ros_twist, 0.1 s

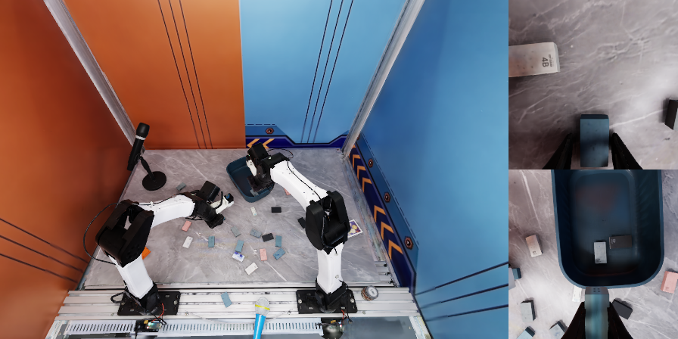R 403 -77 142, 34 18 -92, 47 -88 0, 19. L 315 99 13, 21 -25 -95, -78 -63 0, 38. Camera -126 -61 874, 64 0 -76, -1 -100 -1

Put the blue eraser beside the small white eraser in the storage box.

right_twist: {linear: {x: 0.200, y: 0.096, z: -0.114}, angular: {x: -0.01, y: -0.01, z: 0.11}}
right_gripper: {position: 0.006}
left_twist: {linear: {x: 0.003, y: 0.000, z: -0.020}, angular: {x: 0.00, y: 0.00, z: 0.00}}
left_gripper: {position: 0.038}
